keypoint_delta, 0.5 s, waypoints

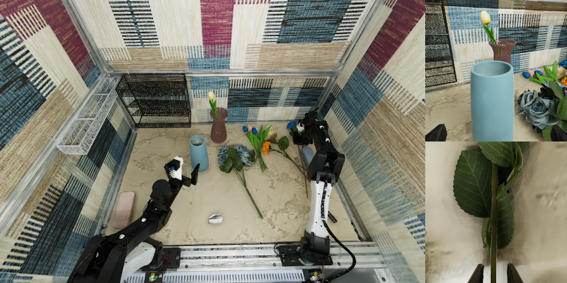R 489 852 656, 4 95 31, 99 0 -13, 22. L -119 667 412, 39 0 92, 92 -1 -39, 90. Camera 870, -1 78 62, 100 2 0

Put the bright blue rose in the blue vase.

R500498501505500500496500501 L500500500503503500494502501
